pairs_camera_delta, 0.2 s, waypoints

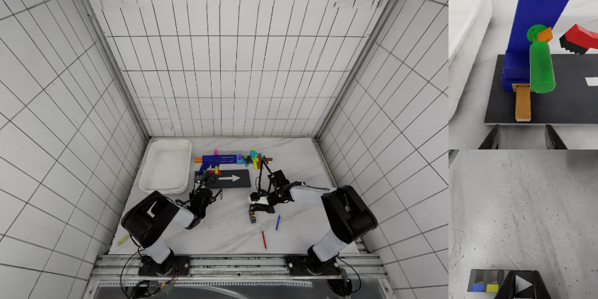R 136 277 864, -76 50 42, -15 -76 63, 16. L -116 203 937, -5 -35 94, 100 -4 4, 35. Camera 893, 0 -65 -76

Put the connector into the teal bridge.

R: position x=+1 y=-16 z=-20 rotation rx=-0.8 ry=+0.1 rz=-0.1 grip=-16 | L: position x=+0 y=+0 z=+0 rotation rx=-0.1 ry=-0.1 rz=+0.0 grip=+1
